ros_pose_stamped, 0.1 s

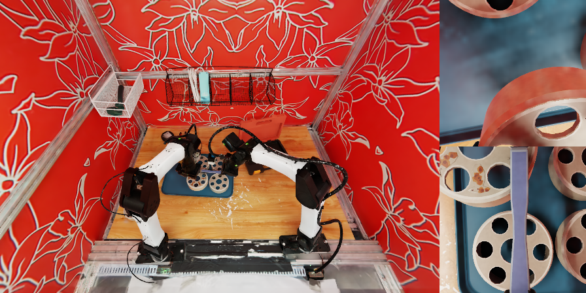R 307 20 125, 9 46 -88, 98 -18 1, 12. L 306 179 99, 1 0 -100, -37 -93 0, 41. Camera -143 45 865, 64 -2 -77, -5 -100 -2
right_pose: {position: {x: 0.3068, y: 0.0201, z: 0.1253}, orientation: {x: -0.743, y: -0.624, z: -0.191, w: 0.151}}
right_gripper: {position: 0.0121}
left_pose: {position: {x: 0.3057, y: 0.1790, z: 0.0993}, orientation: {x: 0.982, y: -0.187, z: 0.004, w: 0.000}}
left_gripper: {position: 0.0408}

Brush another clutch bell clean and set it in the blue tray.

right_pose: {position: {x: 0.2896, y: 0.0162, z: 0.1317}, orientation: {x: -0.743, y: -0.626, z: -0.178, w: 0.153}}
right_gripper: {position: 0.0000}
left_pose: {position: {x: 0.3057, y: 0.1790, z: 0.0993}, orientation: {x: 0.988, y: -0.156, z: 0.004, w: 0.000}}
left_gripper: {position: 0.0204}
